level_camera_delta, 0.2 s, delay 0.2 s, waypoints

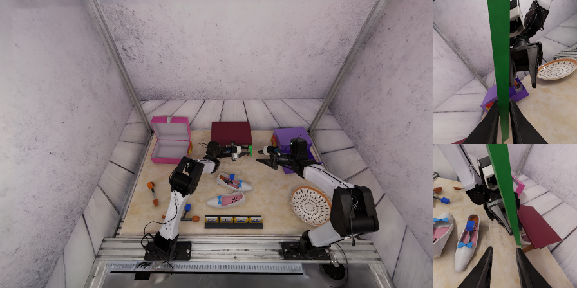R 203 697 518, -86 31 40, 29 -35 89, 36. L 152 699 556, 99 -14 -5, 4 54 -84, 13. Camera 902, -2 76 65, 100 2 0

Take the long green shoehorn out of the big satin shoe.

R508488508530464507499 L500523499505509505487
